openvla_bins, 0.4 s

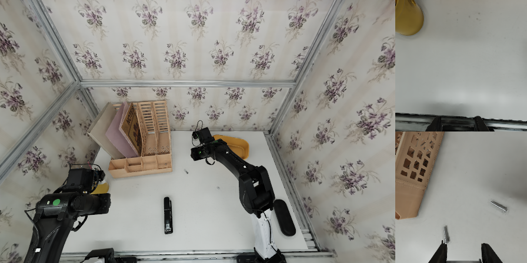R -14 129 928, -41 28 87, 87 -16 46, 31. L -357 279 650, -5 40 92, 100 -5 8, 28. Camera 883, 2 -68 -73

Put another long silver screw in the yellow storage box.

167 111 143 124 149 145 78 128 128 128 128 128 128 80
